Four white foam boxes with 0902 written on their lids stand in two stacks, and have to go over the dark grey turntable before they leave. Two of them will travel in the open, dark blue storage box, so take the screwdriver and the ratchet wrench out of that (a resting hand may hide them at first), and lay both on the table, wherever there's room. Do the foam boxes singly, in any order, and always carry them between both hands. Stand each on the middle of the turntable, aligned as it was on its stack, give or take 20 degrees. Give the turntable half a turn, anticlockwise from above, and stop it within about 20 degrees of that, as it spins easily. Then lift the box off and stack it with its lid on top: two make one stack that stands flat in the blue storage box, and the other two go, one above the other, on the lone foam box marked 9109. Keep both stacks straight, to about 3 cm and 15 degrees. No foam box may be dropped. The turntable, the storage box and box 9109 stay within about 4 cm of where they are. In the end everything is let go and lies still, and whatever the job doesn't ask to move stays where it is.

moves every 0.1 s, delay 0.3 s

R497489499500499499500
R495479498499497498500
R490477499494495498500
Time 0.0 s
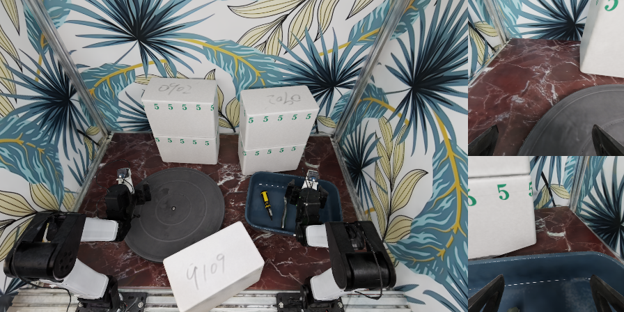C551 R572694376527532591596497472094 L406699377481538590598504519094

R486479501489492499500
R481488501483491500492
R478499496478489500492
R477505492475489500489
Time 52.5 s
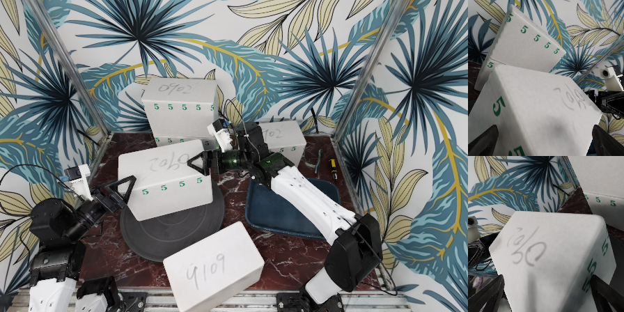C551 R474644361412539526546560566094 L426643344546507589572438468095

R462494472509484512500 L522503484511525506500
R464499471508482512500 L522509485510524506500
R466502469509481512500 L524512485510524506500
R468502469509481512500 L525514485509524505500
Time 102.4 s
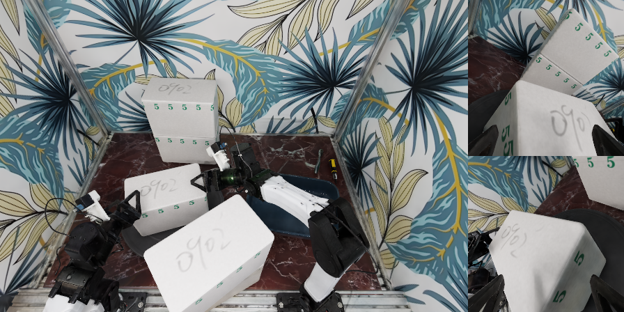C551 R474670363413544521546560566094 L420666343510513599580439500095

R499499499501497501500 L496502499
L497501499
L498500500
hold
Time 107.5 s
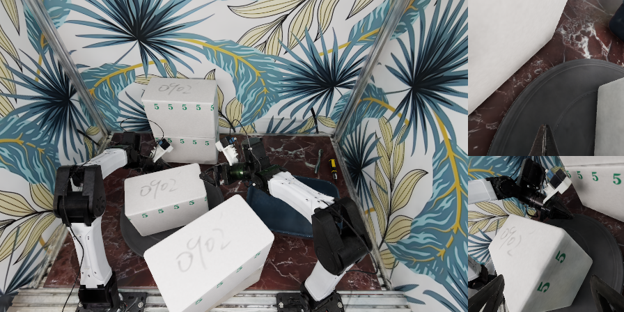C551 R480668367412542522545559567094 L439703397569567528555476420000

R501499502 L508522491494502500500
R501499502 L508524490493502500500
L508525489493502500500
L508521490494501500500
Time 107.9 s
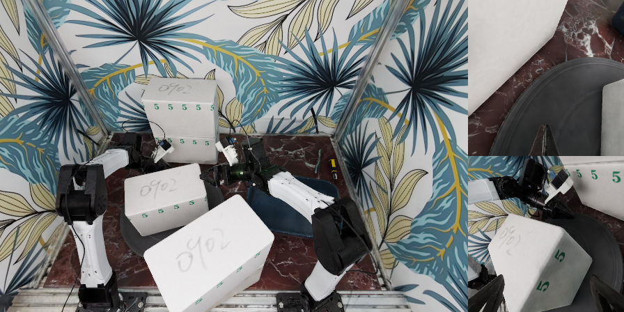C551 R480669367412542522545559567094 L440705397569567527554476419000

L507517490495501499500
L507515490495501499500
L507516489494501499500
L507516488493501499500
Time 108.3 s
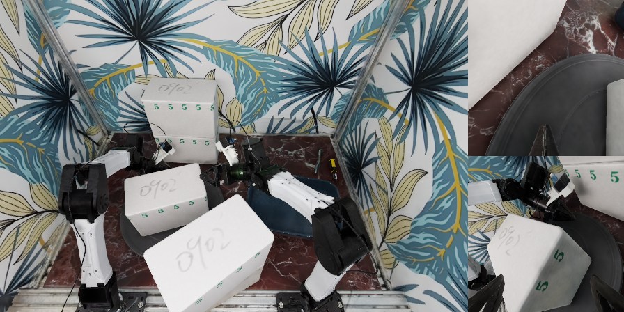C551 R480669367412543522546559567094 L440708397569567526554476420000

L507516487493501499500
L506515488494501499500
L505511491495501499500
L502504496
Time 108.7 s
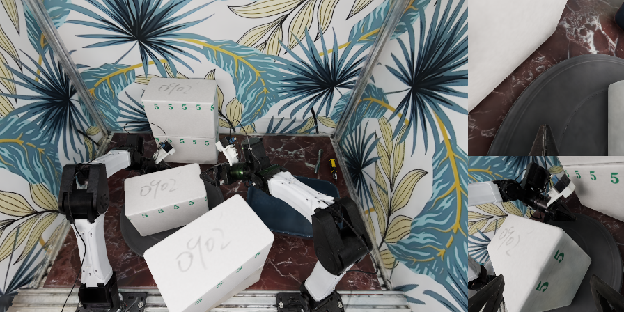C551 R480668368412542522546559567094 L440708397569567526554476419000

hold
L501497499
L501497500
L501497500
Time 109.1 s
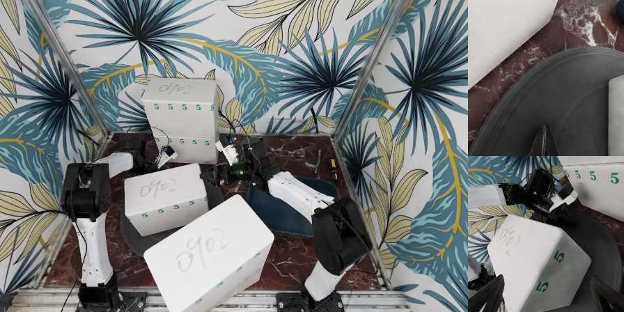C551 R480668368412542522546559567094 L441712395569568522553472420000

L501497500
L501497501
L501497501
L500497501
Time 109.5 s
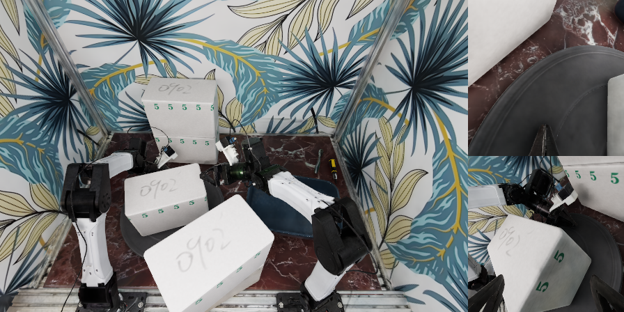C551 R480668368412542522546559567094 L441712394569569522553471420000

L500497502
L500497502
L498509499499500502500
L497520496496499503500
L484521496500499507500
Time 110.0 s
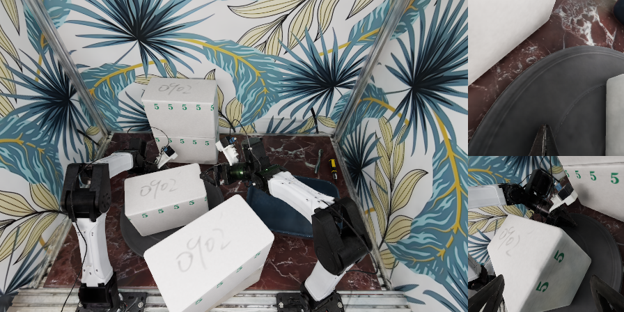C551 R480668368412542522546559567094 L442712394570568521553471420000

L471520496503498510500
L459517492506497513500
L446516488508496516500
L450516489505496515500
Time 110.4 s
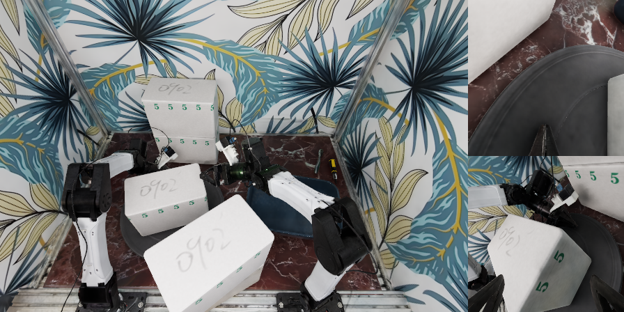C551 R480668368412542522546559567094 L442713394570568521552471420000

L450516484505496516500
L453515480505497516500
L451515475506497516500
L450514469504496515500
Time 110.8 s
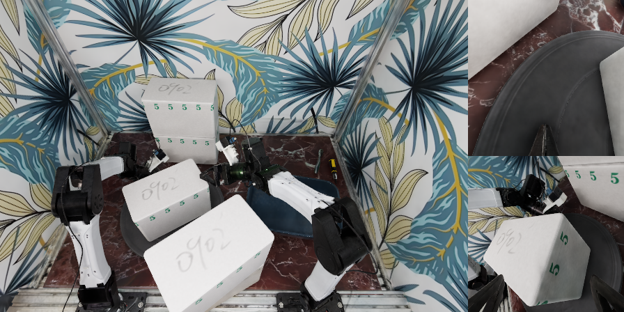C551 R480668368412542522546559567094 L432713392567569527555478419000

L453514465504497515500
L457513464504497515500
L462513461504498514500
L466512457503498514500
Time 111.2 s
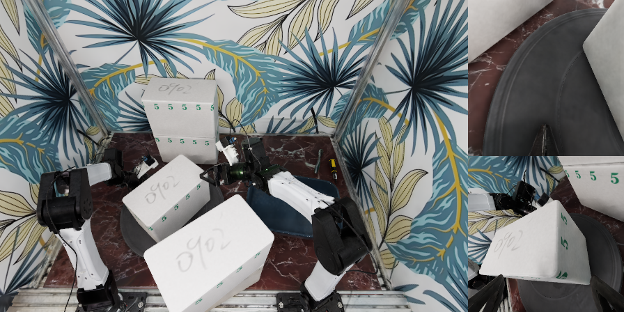C551 R480668368412542522546559567094 L421713385563570534558487420000

L468512456503498513500
L473512453502498513500
L477512452501498513500
L480512451501498513500
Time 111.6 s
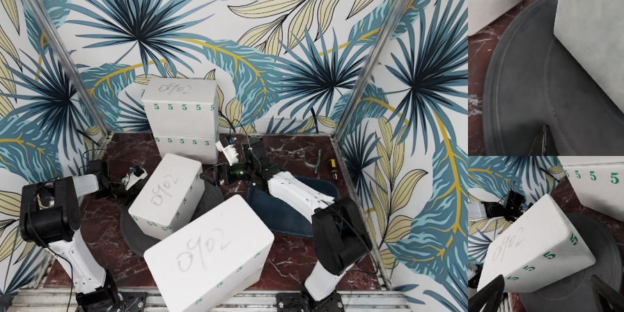C551 R480668368412542522546559567094 L413713374558572539560495420000

L484512465500498511500
L489512464498498510500
L492513461496498510500
L495514450495497510500
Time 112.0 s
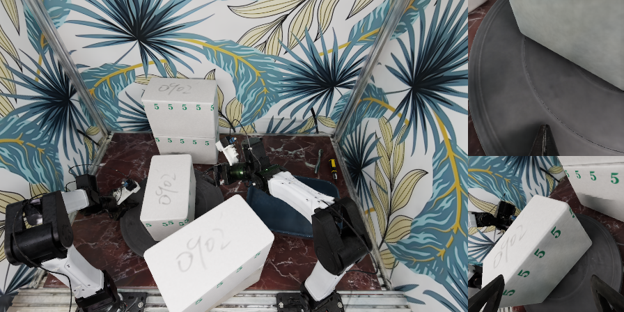C551 R480668368412542522546559567094 L409713360553573543562501421000

L495513455494497509500
L500514455493497509500
L504514454492497508500
L508515449491496509500
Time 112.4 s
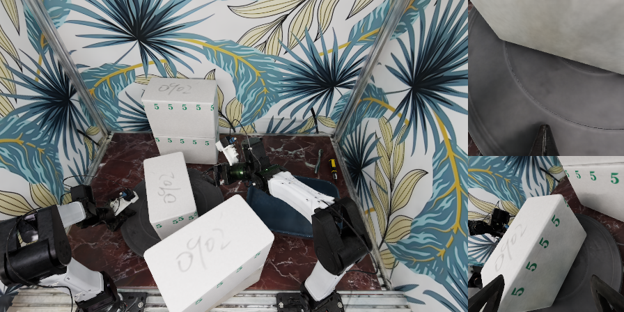C551 R480668368412542522546559567094 L409713351550574545562505422000

L506515455491496508500
L510515455489496508500
L513516454487495508500
L513517454487494509500
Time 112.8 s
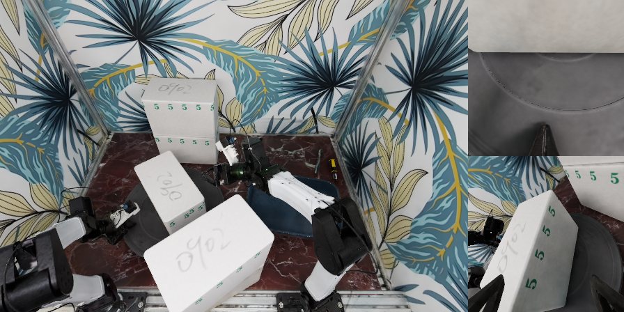C551 R480668368412542522546559567094 L413713340547576545563507423000

L519517454486493508500
L523517456485493508500
L514517465486492507500
L514514476489490505500
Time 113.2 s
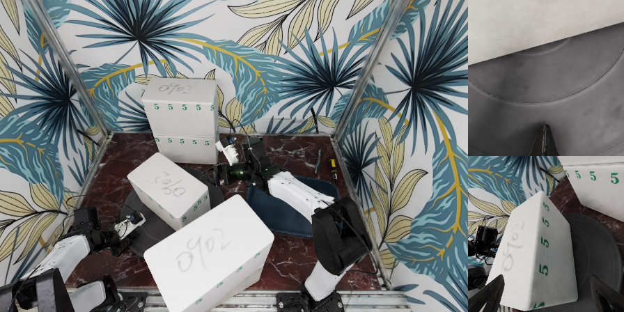C551 R480668368412542522546559567094 L419713330543579544563509423000

L515510488494489504500
L524509491497490502500
L527510494498489500500
L525509500499487497500
